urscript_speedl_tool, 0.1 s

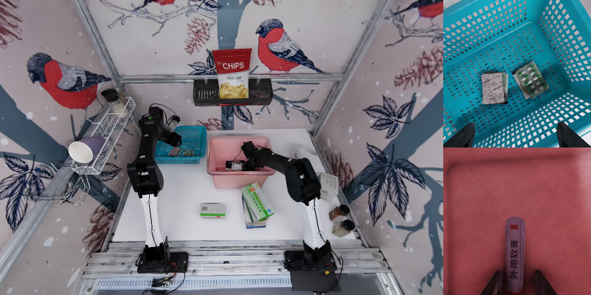R 83 868 525, -48 88 3, 8 1 100, 29. L -263 718 662, 21 89 41, 88 1 -47, 76. Camera 886, 0 76 65, 100 0 0

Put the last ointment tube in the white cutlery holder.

speedl(in_tool([-0.001, 0.000, -0.005, 0.00, 0.00, 0.00]), a=5) # right
rq_move(186) # right
speedl(in_tool([0.000, 0.000, 0.000, 0.00, 0.00, 0.00]), a=5) # left
rq_move(31) # left
